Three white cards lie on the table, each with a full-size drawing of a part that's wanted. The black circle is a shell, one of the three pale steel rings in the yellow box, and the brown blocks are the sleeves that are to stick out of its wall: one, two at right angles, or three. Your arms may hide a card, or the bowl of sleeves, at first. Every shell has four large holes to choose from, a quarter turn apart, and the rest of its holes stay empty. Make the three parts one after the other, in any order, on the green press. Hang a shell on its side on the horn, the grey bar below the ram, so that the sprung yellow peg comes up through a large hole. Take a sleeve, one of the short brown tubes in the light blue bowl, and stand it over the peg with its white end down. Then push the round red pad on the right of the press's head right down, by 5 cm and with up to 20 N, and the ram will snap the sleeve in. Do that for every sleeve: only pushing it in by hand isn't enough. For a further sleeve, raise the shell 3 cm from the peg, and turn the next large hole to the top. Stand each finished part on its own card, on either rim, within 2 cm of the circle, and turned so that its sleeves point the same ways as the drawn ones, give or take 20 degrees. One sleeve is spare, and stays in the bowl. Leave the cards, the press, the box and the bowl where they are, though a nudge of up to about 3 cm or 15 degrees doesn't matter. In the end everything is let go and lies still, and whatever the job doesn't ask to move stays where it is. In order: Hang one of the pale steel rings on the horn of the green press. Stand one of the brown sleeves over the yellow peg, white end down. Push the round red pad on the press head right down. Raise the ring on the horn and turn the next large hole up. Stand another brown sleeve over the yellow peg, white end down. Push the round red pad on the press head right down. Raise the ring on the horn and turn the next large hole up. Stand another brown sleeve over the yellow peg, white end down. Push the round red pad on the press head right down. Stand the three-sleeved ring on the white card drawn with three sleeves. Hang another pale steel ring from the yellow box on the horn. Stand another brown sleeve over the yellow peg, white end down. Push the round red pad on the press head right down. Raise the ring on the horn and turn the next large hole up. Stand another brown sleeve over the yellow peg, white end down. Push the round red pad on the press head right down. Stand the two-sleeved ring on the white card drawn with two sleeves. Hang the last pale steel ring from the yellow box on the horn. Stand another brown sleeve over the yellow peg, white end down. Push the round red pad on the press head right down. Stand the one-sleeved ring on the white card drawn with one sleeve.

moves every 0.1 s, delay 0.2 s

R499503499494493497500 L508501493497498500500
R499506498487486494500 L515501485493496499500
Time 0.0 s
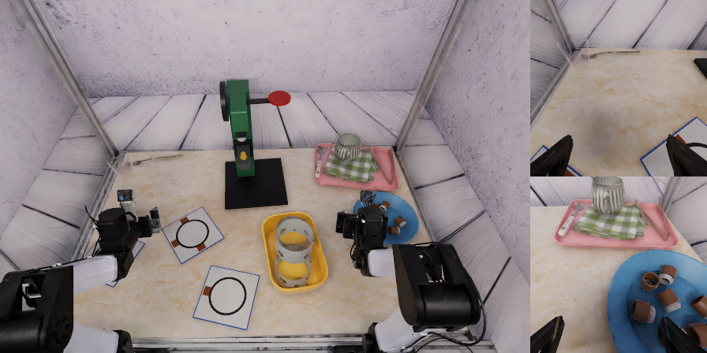C549 R570704377514548586599495486090 L402695375490540591599501511089

R502505498481478491500 L531491480493496500500
R504498500479473490500 L540480479494496500500
R504502496475470489500 L549476477494497501500
R502512491470468489500 L551475477493497501500
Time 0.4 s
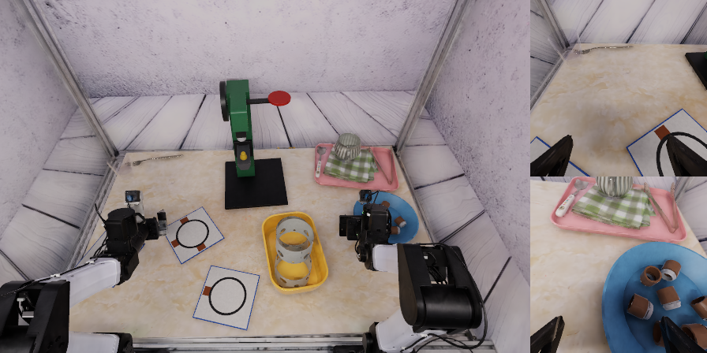C549 R573706377509559580599489497090 L411693371491544589600501509089

R500515487468467489460 L553473477493498501460
R500517484466467489460 L552474477492498501460
R501514480466466488465 L553480477490500503466
R502510479466466488485 L554486477488501504486
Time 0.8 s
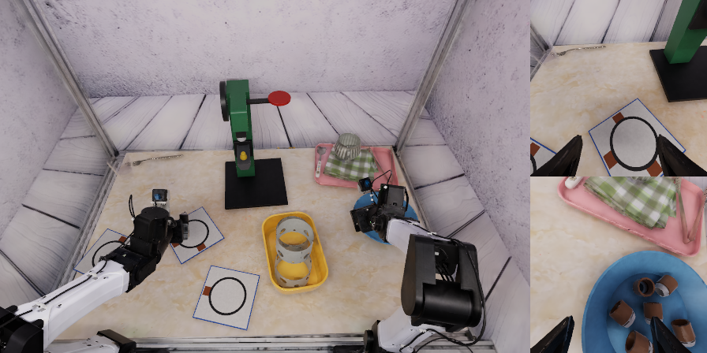C549 R577704381498576565595481526061 L433685364498548588600502501060

R503509479464465486492 L556489477486503505493
R504508478463465485500 L557489477485505505500
R504508479464465485500 L559487475483509504500
R504508479465466485500 L562487473482512503500
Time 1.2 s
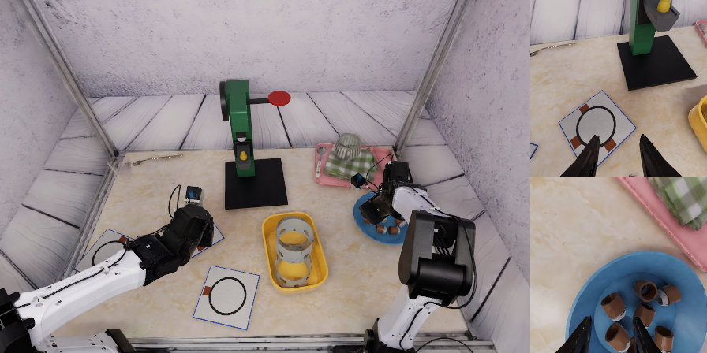C549 R580705383493592538579482558037 L457678356506557582599504490036

R500508486471471488500 L564490472479515503500
R499508492476476490500 L565494470477517504500
R500505491483484494500 L563497471476520505500
R500503489488491497500 L563499470476522506500
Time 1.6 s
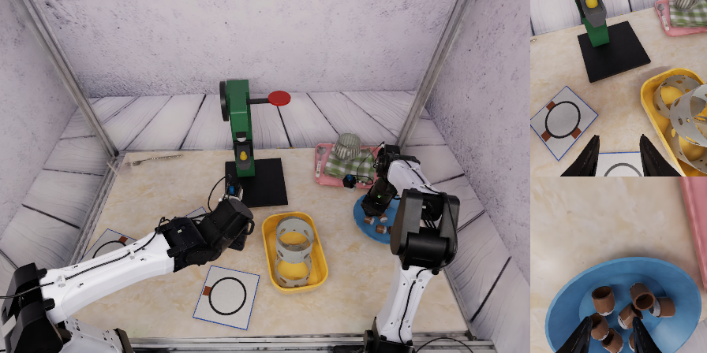C549 R581706386499599512557490582036 L481671348517568571596503473036

R500501486491495499500 L560503472476523506500
R499500488493497500500 L559506474477523506500
R498500491495497500500 L556513479479522504500
R498501492495498500500 L555517484482521503500
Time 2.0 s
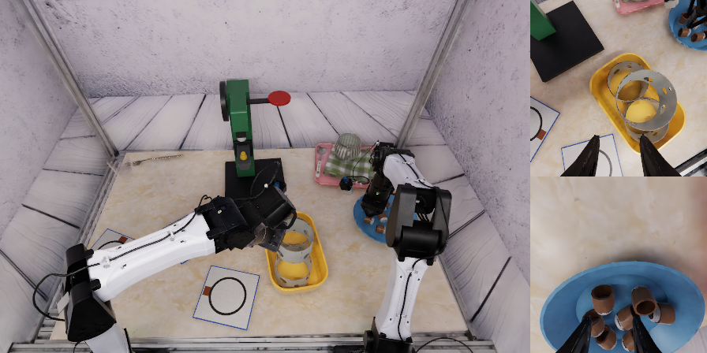C549 R581707386502600504549495587036 L504668342529581551588497453036

R498501493495498500500 L541522492487515502500
R498500494496499500500 L528523500491510502500
R498501495497499500500 L512522500495506502500
R498500496 L505516501497503501500
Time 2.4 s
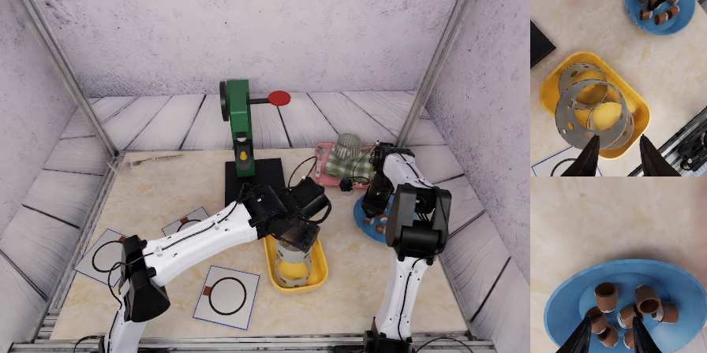C549 R581707385502600502548498588036 L521672339535588532579490440036

L501509501
L501506502
L500502503
L500501503
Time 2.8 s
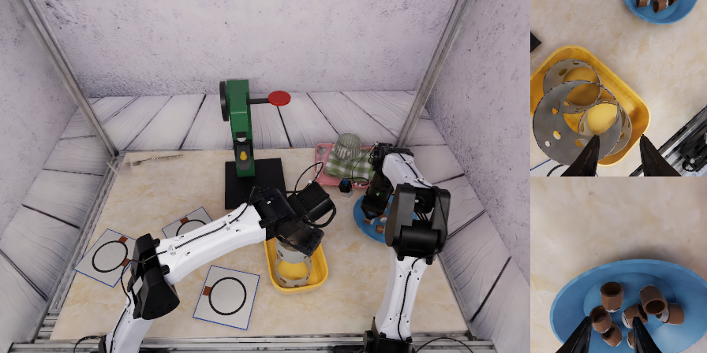C549 R581707384502600499547500588036 L523677339535589528578489438036

L500502502
L500501502
L499502502
L499502502
L499502502
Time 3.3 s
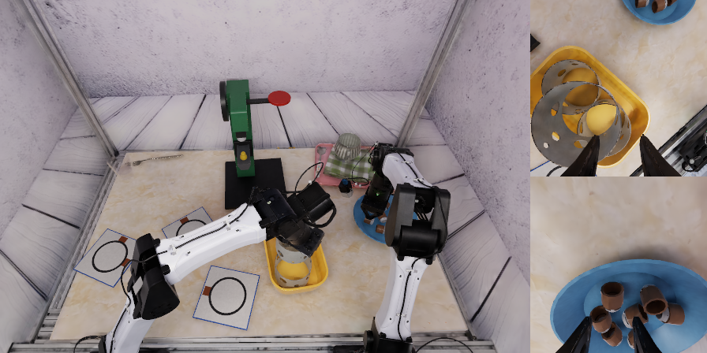C549 R581707384502600499547500588036 L524677339535589528578489438036

hold
hold
hold
hold
